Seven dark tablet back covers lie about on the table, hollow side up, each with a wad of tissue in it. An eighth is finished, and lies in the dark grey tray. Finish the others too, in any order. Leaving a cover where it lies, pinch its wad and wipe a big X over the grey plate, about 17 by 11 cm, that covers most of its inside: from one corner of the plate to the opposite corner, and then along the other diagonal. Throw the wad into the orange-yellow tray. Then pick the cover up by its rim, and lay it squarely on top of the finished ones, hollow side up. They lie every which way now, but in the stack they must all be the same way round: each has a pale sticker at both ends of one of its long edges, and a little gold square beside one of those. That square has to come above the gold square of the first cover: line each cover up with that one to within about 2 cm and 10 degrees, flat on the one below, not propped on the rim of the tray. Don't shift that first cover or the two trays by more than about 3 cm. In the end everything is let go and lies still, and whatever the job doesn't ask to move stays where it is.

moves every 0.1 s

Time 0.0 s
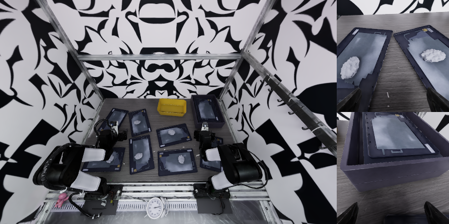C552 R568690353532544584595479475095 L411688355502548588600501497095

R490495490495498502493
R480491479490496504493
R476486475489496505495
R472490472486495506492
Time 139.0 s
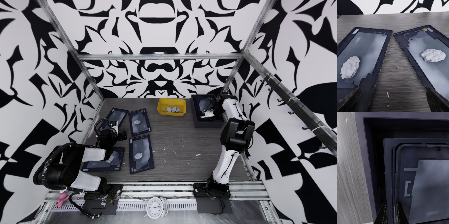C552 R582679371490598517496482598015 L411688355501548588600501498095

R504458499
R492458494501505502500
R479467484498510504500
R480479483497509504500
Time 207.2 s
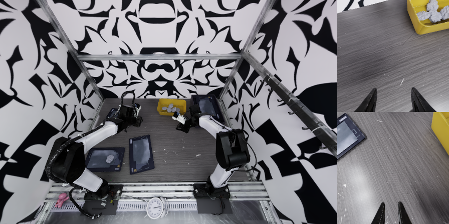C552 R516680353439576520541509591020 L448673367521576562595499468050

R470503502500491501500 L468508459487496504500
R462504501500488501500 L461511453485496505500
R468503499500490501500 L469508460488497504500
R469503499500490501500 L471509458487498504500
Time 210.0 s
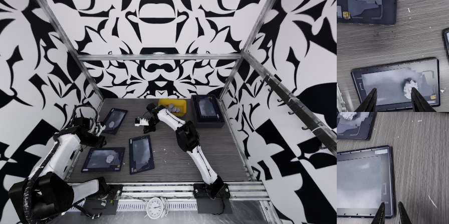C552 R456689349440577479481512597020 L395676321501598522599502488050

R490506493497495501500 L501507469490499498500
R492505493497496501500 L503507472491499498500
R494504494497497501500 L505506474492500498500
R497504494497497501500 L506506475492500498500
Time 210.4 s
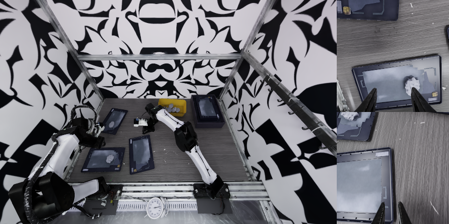C552 R454690349441577477479512597020 L394676320501598520599502488050

R497503495497498501500 L506507476492500497500
R497503495497498501500 L506507476492499497500
R497504495497498501500 L506507476492499497500
R498504496498498501500 L507506479493499498500
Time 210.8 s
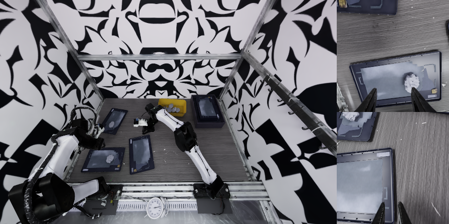C552 R454691348441577476478514597020 L394677317501598517599501488050

R498502497 L506504485495500498500
R499500498 L503502491497500499500
L502502496
hold
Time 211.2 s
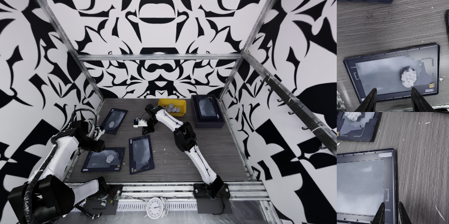C552 R453691347440576474477515596020 L395677314503599514599499488050

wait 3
R498507500
R497514499
R496518499
R497522498
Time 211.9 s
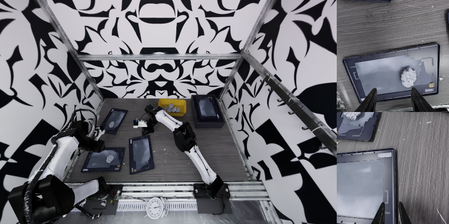C552 R453693347440576474476514596020 L395677313503599514599499488050

R497520499
R497519500
R498518500
R498518499
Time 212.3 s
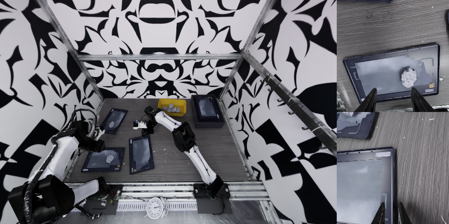C552 R452696347440576474476513596020 L395677314503599514599499488050

R499518499
R499516499
R500514500
R500512500
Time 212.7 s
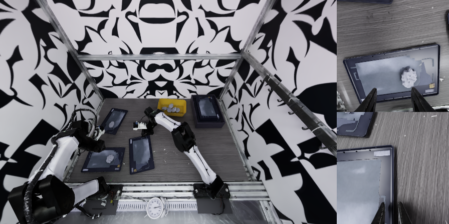C552 R451698346440576474475513596020 L395677314503599514599499488050

R501510500
R501509499
R501509499
R501509499
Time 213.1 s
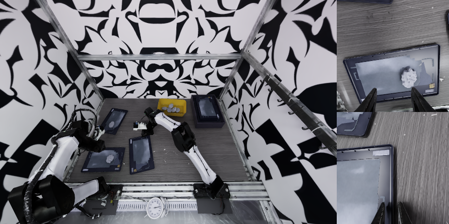C552 R451699346440576474476513596020 L395677314503599514599499488050

R501507499
R501505500
R501504500
R501504500
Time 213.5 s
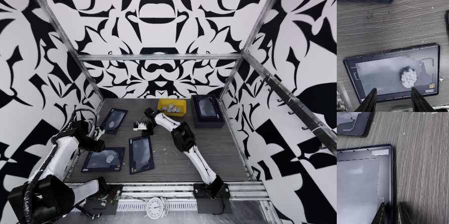C552 R451700346439575474476514596020 L395677314503599514599499488050

R502504500
R502504500
R502503500
R502503500
R502503499
R502503500
R502503500
R502503499
R502503500500499499480
R502503499499499499480
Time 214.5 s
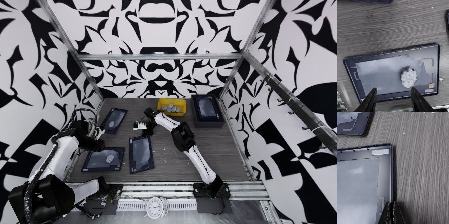C552 R451700346439575474476514596005 L395677314503599514599499488050

R501502500499500499493
R501502500
R501502500
R501502500
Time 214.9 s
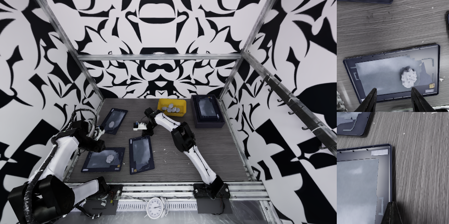C552 R451700346439575474476514596003 L395677314503599514599499488050

R509480504
R516457508
R518435508500502499498
R516415505500504501498
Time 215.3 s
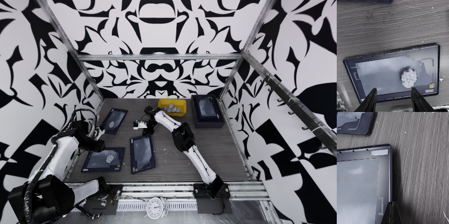C552 R453694347443578474476515596003 L395677314503599514599499488050

R511427504500504504498
R508447500499503504498
R506466496498502503498
R503468498499502504498
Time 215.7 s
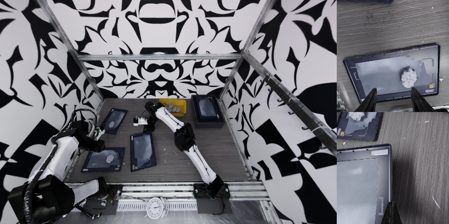C552 R456686347445579473478517596003 L395677314503599514599499488050

R500466502501502506498
R498466504502502507498
R497468504503502507498
R498471503502501507498
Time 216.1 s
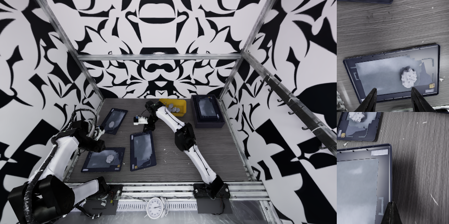C552 R456684348444579474480517596003 L395677314503599514599499488050

R497474501502500506498
R497481499501500505498
R497490498500500503498
R498497498
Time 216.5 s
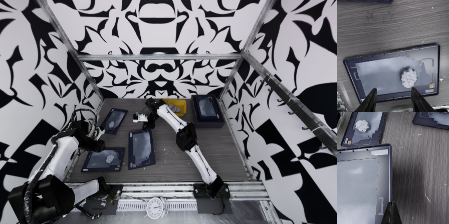C552 R456677348440576476479514597003 L395677314503599514599499488050

R499504499
R500507500
R499507500
R499505500
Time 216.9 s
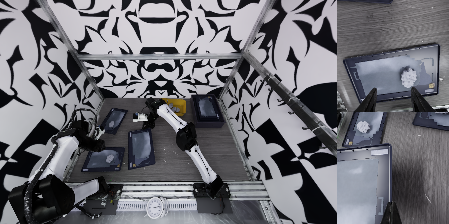C552 R456677348440576476479515597003 L395677314503599514599499488050

R499505500
R500505500
R500505500
R500504500
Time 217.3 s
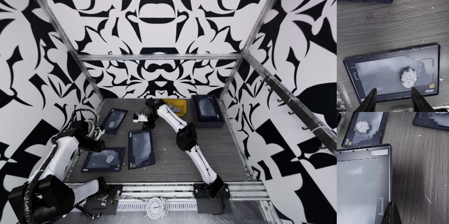C552 R456677348440576476479515597003 L395677314503599514599499488050

R500503500
R515500497500507500498
R529497494500514500498
R529490496502515501498
R525472513510520505498
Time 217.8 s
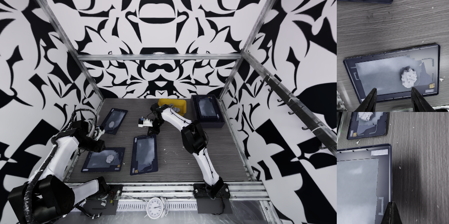C552 R465681341441577475490524597003 L395677314503599514599499488050

R523471522513524506498
R531482517509527502498
R532487517507529501498
R529488521508530501498
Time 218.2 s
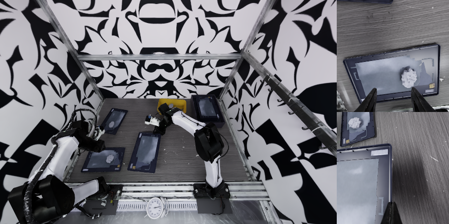C552 R476677340437577493514521597003 L395677314503599514599499488050

R529488521508531501498
R529486523508531501498
R528485525508532501498
R528485526508532501498
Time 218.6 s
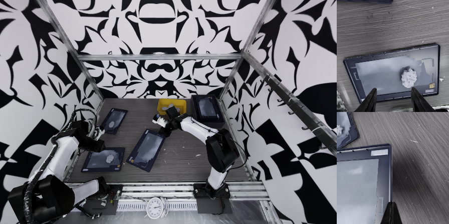C552 R486676341438578511540519589003 L395677314503599514599499488050

R529486526508532500498
R529486527508532500498
R530486528508533500498
R530485528508533500498
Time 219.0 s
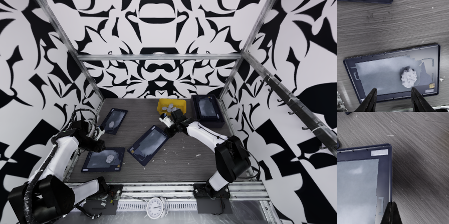C552 R495676343446579528564518574003 L395677314503599514599499488050

R530484528508533500498
R530484529509533500498
R531483530509534500498
R532483530509534500498
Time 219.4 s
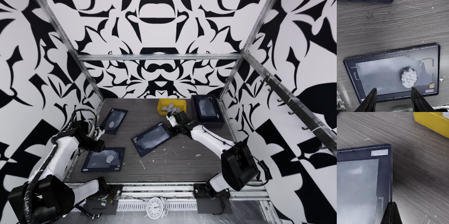C552 R504675345458581541583516553003 L395677314503599514599499488050

R533483530509534500498
R534482531510534500498
R534481530510534500498
R534481530510534500498
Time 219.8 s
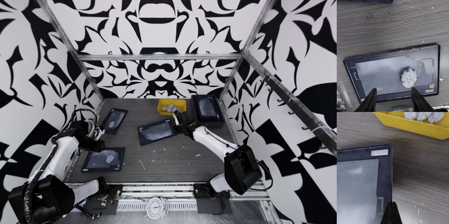C552 R511674348471581550594514531003 L395677314503599514599499488050

R535480530510535499498
R537481529510535499498
R538480528509535498498
R539478529509535498498
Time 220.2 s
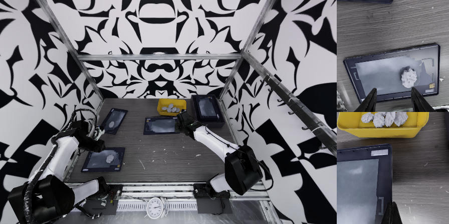C552 R521674351490582557599512500003 L395677314503599514599499488050

R538477530509535498498
R538477532510535498498
R538481531509535497498
R540484528508535496498
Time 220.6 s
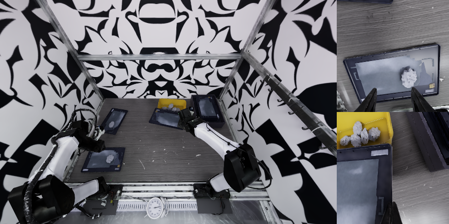C552 R529671356507581559595513471003 L395677314503599514599499488050

R541484527507535495498
R542483527508535495498
R543483526508535495498
R544484524507535494498
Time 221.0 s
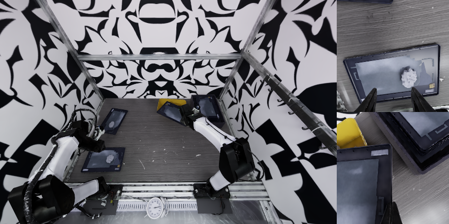C552 R538670361524581553583512445003 L395677314503599514599499488050

R544484522507535493498
R544484521507534493498
R545485519506534492498
R547486518506534492498
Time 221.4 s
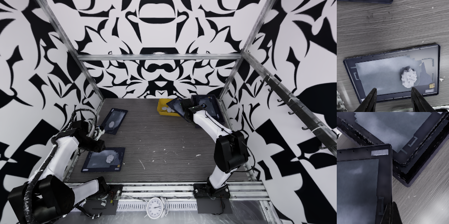C552 R546669365537581545566511426003 L395677314503599514599499488050

R547486517505534491498
R548487514505534491498
R547487512504533490498
R538488508504525489498
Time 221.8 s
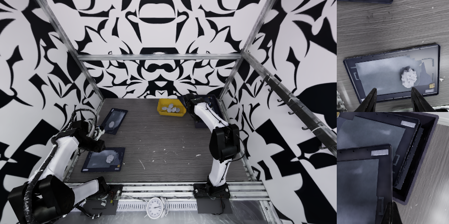C552 R557667370549582530537512408003 L395677314503599514599499488050

R536489506503522489498
R534490505502521489498
R534489508502520489498
R531490507502516488498
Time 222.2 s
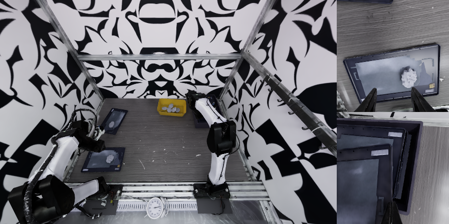C552 R562667371553582521520512403003 L395677314503599514599499488050

R529491503501513488498
R526490502501512487498
R526490505502511488498
R527490506502511487498
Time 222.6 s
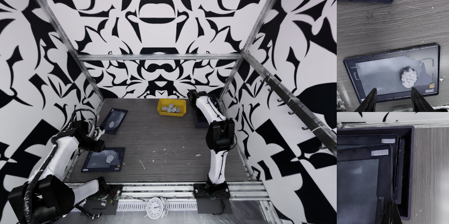C552 R565666371555582514510511401003 L395677314503599514599499488050

R528491505501511487498
R527491506501511487498
R525492505501509487498
R522492503500506487498
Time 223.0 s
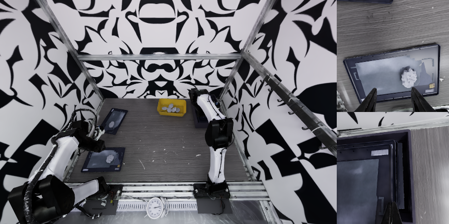C552 R568666373556582510501511401003 L395677314503599514599499488050

R520492502500504487498
R518491503500502487498
R518491505501502487498
R518492505501501487498
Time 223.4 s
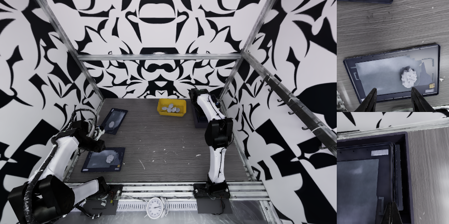C552 R569666372558581508500511401003 L395677314503599514599499488050

R517492505501501488498
R514493503501501490498
R511493503501500492498
R508493502501500494498
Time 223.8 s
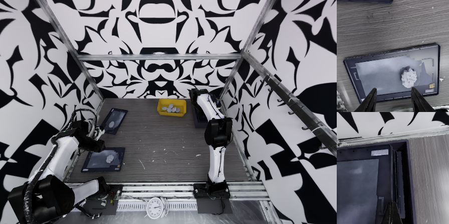C552 R571665373563577508499511401003 L395677314503599514599499488050

R505494501501500495498
R503496501
hold
hold
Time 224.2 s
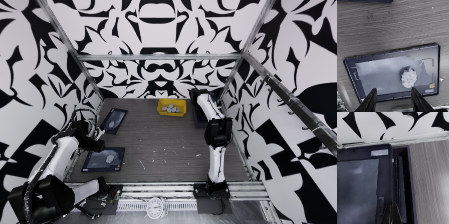C552 R573664373566575509500512401003 L395677314503599514599499488050

hold
R498501500
R498501500
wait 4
R500510499
R502517498500499501498
R502522497
R502519498
